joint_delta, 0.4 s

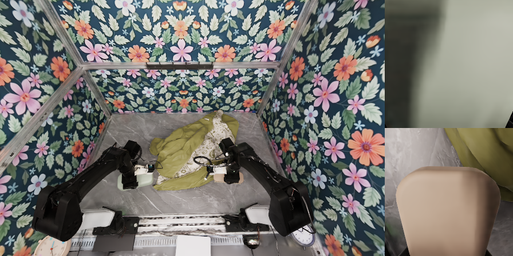R joints 19 75 54 -68 0 -64, 190 -237 87, -2 -1 -100, 99 -10 -2, 56. L joints -18 76 50 -64 -1 59, 194 247 72, 0 2 -100, -97 -23 0, 84. Camera -121 -42 857, 64 -2 -77, -2 -100 0

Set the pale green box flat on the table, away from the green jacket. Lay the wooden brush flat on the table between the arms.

R687511508510498645460 L672554553503509677458
